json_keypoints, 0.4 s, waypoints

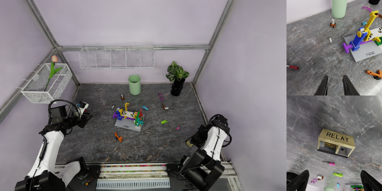R 167 -402 101, 25 11 -96, -71 70 -10, 90. L 287 284 186, 67 -43 -61, -54 -84 -1, 23. Camera -117 -55 878, 63 -1 -77, -2 -100 0
{"right": {"points": [137.2, -415.6, 216.7, 206.0, -440.5, 106.8, 128.3, -363.1, 95.9]}, "left": {"points": [206.8, 334.9, 258.7, 275.7, 265.5, 185.8, 299.0, 302.0, 186.0]}}

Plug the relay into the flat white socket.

{"right": {"points": [128.2, -432.6, 196.9, 188.2, -463.0, 83.2, 125.5, -372.2, 79.4]}, "left": {"points": [207.5, 335.4, 259.4, 275.8, 265.7, 186.2, 299.7, 302.4, 186.6]}}
